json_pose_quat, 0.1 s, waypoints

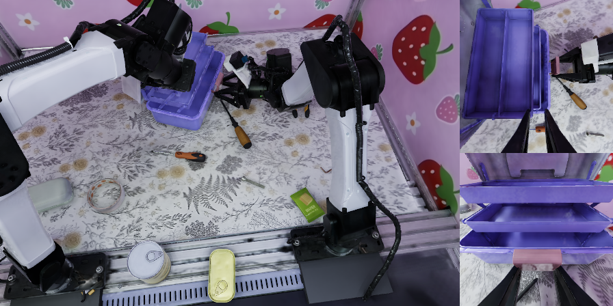R 450 -93 62, 37 89 -26, 92 -38 -1, 46. L 382 4 177, 50 -23 -83, -39 -92 1, 20. Camera -132 -45 697, 50 -6 -86, -12 -99 0
{"right": {"position": [0.450, -0.093, 0.062], "rotation": [0.340, -0.662, -0.440, -0.502], "gripper": 0.046}, "left": {"position": [0.382, 0.004, 0.177], "rotation": [0.065, 0.939, -0.191, 0.280], "gripper": 0.020}}

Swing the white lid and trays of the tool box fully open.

{"right": {"position": [0.451, -0.093, 0.062], "gripper": 0.035}, "left": {"position": [0.386, 0.007, 0.183], "rotation": [0.054, 0.936, -0.185, 0.295]}}
